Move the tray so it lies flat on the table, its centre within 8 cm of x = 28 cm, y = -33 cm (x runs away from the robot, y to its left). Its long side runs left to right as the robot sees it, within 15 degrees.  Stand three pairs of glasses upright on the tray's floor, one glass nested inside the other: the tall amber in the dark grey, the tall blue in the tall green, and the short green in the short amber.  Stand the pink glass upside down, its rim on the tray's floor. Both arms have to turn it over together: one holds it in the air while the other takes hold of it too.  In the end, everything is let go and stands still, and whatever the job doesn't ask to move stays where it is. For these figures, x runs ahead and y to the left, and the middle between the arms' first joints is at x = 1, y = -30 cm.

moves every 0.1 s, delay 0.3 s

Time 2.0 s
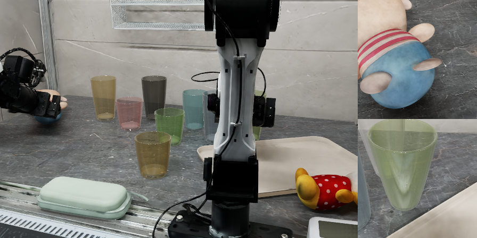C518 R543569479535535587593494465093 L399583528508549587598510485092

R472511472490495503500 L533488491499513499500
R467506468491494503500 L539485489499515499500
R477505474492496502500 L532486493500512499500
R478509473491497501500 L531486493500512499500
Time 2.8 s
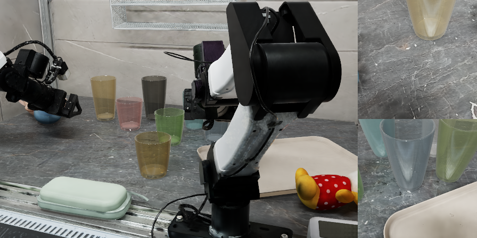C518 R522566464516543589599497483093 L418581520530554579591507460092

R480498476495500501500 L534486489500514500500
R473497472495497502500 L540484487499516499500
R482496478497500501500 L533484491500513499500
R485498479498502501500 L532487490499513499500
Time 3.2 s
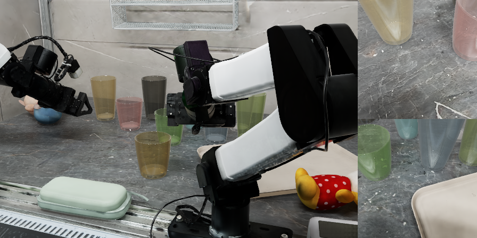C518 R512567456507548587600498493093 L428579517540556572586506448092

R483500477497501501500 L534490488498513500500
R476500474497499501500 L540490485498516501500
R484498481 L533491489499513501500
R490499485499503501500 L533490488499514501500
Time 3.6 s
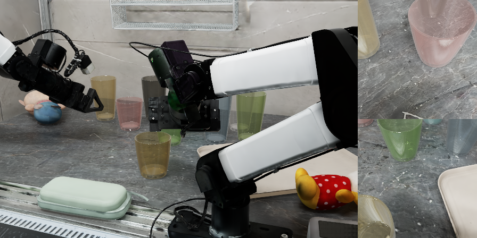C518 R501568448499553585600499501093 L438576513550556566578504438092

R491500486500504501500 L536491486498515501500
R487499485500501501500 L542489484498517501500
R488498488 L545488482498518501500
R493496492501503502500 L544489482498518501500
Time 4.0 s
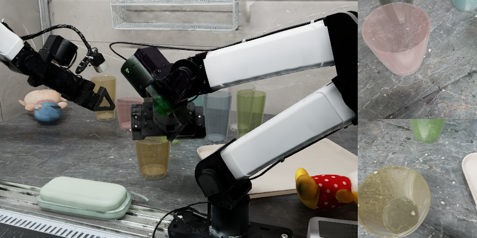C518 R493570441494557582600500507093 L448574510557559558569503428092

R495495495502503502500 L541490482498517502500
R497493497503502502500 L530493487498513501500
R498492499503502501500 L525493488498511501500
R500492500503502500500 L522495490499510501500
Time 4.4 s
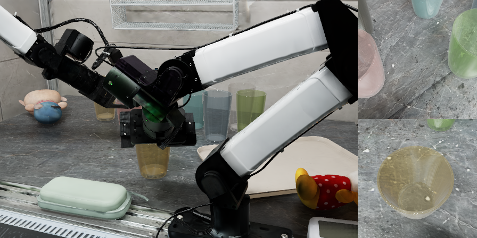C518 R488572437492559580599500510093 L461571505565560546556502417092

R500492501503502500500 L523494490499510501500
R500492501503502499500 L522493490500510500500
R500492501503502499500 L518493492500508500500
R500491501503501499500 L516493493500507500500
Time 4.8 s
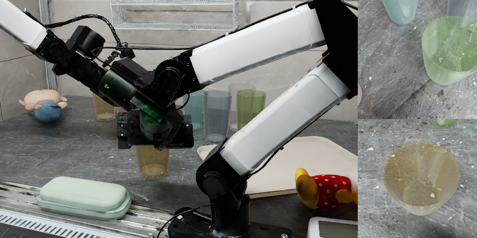C518 R487573436491560580599502510093 L468571502568562538548501412092

R501491501503501500500 L515494494500506500500
R501491501503501500500 L514494494500506500500
R500492501503501499500 L514494494500506500500
R500493501 L513494495500506499500
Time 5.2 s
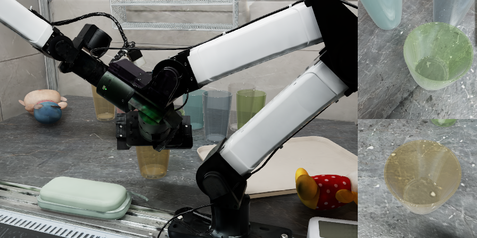C518 R487573435491560580600501510093 L473570500570563534543501410092

R501495501 L511494496500505499500
R501498501 L508494497500504499500
L507494497500503499500
L507494498501503499500
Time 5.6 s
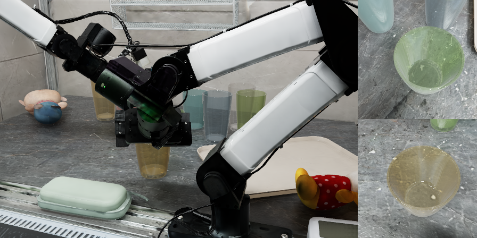C518 R486571435491558581600502509093 L475570499570564531540501408092

L507494498501503499500
L506495499
L504497499
hold
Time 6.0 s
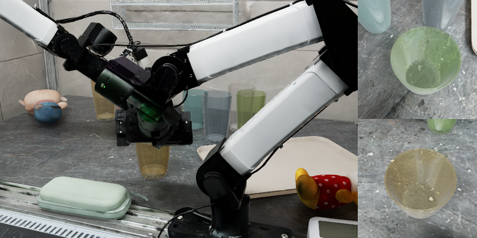C518 R487571436493558581600501509093 L476569498571564530538500408092

hold
hold
hold
hold
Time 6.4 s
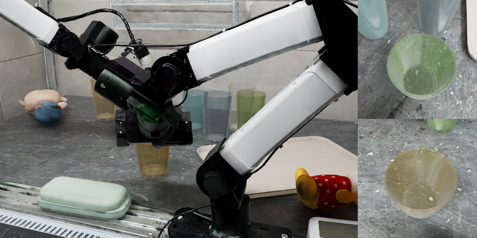C518 R487571436493558581600501509093 L477568498572564529537501407092

R501505509 L508505502
R502510518 L516511504
R501518529 L525519507
R499526533 L529521511
R492525533500494501500 L529517514502498497500
R487521529501493502500 L527511516502497496500
R484515525502492504500 L523506515503497495500
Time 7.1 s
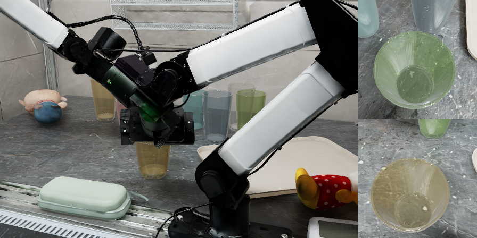C518 R489573442497557582600500504093 L482574498570566526534500406092

R486508517502493504500 L516500512503497495500
R489505515503494504500 L513500510502497496500
R492506513502495504500 L512500509502497496500
R495510511501497502500 L512501509502497497500
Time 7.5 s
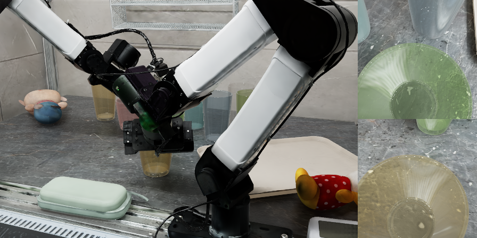C518 R489581450498559580600497505093 L489581501570566525534500406092

R497510509500497502500 L510502508501497497500
R496508508501497502500 L509502508501497498500
R498507508501497502500 L509501508501497497500
R499508507500498502500 L508501508501497497500
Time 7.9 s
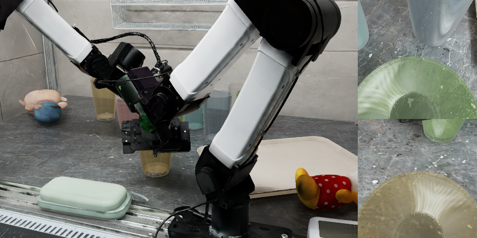C518 R487583454495558581600499507093 L493583502571565526534500406092

R499509506 L508502507501497498500
R499507504 L506500506501497498500
R499505502500497502500 L504498505501497498500
R500503501501497502500 L502497504501497498500
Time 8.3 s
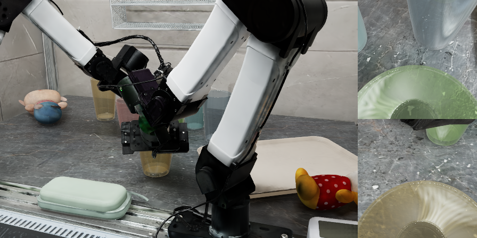C518 R486584457495558581600499507093 L495584503571565526534500406092

R500503500 L501497505501497498500
R501505499 L501497505501497498500
R501505498 L502497505501497498500
R501504498 L501498504501498498500
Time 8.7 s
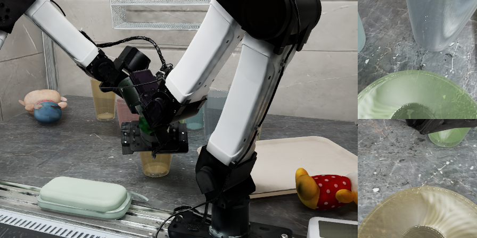C518 R486584458494557582600500508093 L496585503571565526534500406092

R500502499 L501499503
hold
L499502500
L499503500
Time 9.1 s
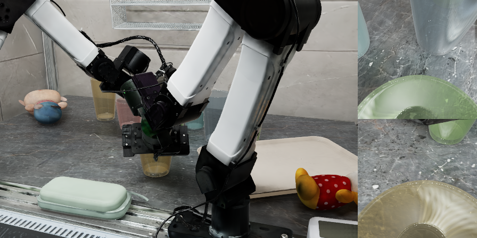C518 R486586458492558581600500509093 L496584504572564528536500407092

L499503499
L498503499
L498502499
L498502499
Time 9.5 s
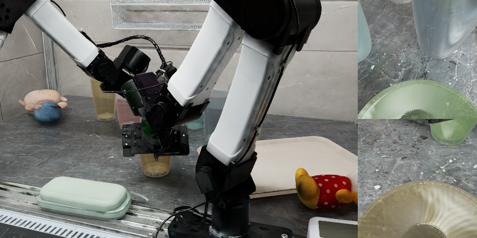C518 R486586458491557581599501510093 L496584505572563529536500407092

L499502499
L499501499
R501500500500501500460 L499501499500500500460
R501500500500501499460 L499501499500500500460
R501500500499501499460 L499501499500500500460
R501500500500501499460 L498501499500500501460
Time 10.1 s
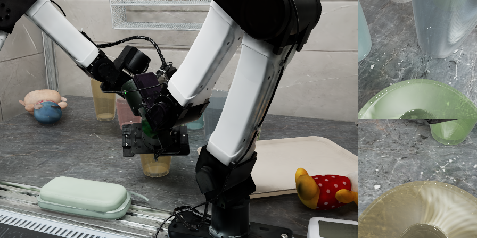C518 R486586458491557581599501510087 L496584505572563528536500407088

R501500500500501499460 L498501499500500501460
L498502499
L498501499
R504486501 L497489499
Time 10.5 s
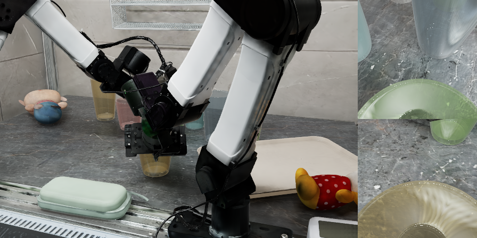C518 R486586458491557582600501510082 L496584505573563529536501407083

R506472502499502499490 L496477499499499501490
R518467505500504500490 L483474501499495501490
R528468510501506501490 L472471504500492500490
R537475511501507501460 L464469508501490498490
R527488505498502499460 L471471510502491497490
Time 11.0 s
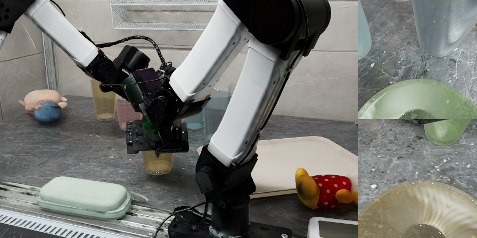C518 R488582458493558581600500508066 L495584504571564528537500407083

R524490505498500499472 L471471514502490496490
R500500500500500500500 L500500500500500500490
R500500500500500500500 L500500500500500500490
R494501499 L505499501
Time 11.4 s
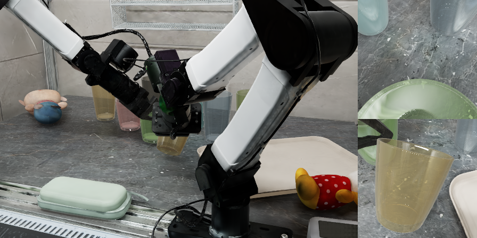C518 R501575461503557582600500496002 L485581504567567533543501410083

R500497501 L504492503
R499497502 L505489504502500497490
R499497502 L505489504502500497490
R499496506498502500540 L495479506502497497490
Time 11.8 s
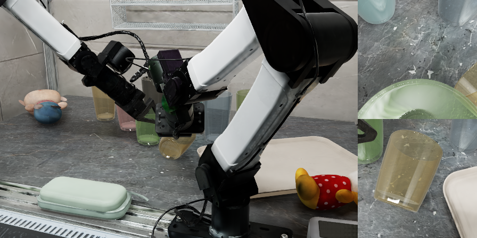C518 R502576460504558581600498496000 L482583504565569533545500411083

R498495510494504499540 L485470507502493497490
R497494514490505499540 L472464509502489497490
R498493515489506499540 L463460511502487497490
R499496513487507499540 L458463515502486497490
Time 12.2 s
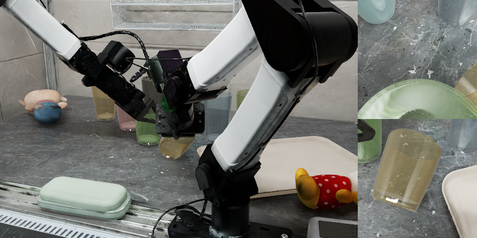C518 R502576461506560580600497495026 L482582504564569533545500411083

R500501506489505499528 L467475513501489498490
R499502505488505499511 L466481511500489499490
R500503506486505500500 L463483509500489499490
R499501510485505500500 L456480510500487499490
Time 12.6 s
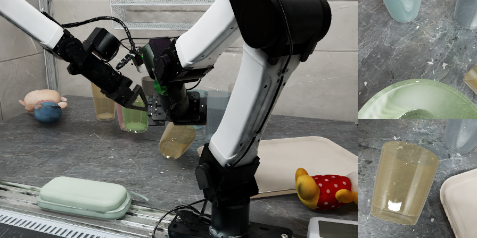C518 R501573466512567573599494489084 L472573506562567541554501416083

R498501507488504501500 L465478510501489498490
R497503504487503502500 L466478510502490498490
R497504504485504502500 L464482509501490498490
R497502508483505503500 L456484509500488499490
